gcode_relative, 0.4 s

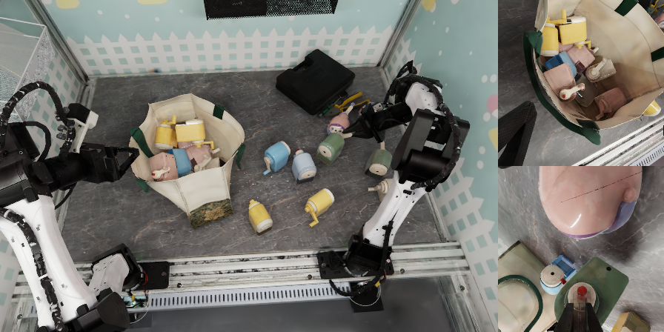R 364 -334 112, 15 68 -72, -56 -54 -62, 9. L 204 259 312, 65 -54 -53, -38 -84 39, 94. Camera -158 1 873, 49 -3 -87, -6 -100 0

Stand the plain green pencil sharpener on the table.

T1 G91 G1 X1.6 Y-0.2 Z-25.4 A0.3 B0.2 C2.8 S0.0
T2 G91 G1 X0.0 Y0.0 Z0.0 A0.0 B0.0 C0.0 S94.8
